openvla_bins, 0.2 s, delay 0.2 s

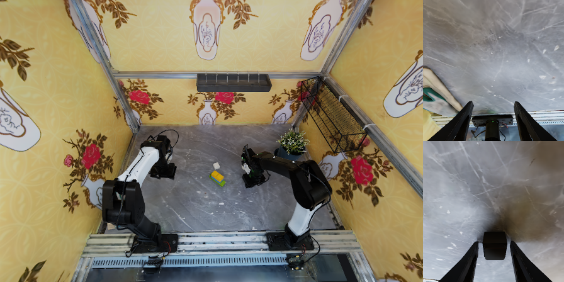R 220 242 929, 0 65 76, 94 -26 23, 53. L -228 184 845, 0 65 76, 100 6 -5, 67. Camera 885, 0 -64 -77

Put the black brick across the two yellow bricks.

128 128 128 127 127 128 115 128 128 128 128 128 128 187
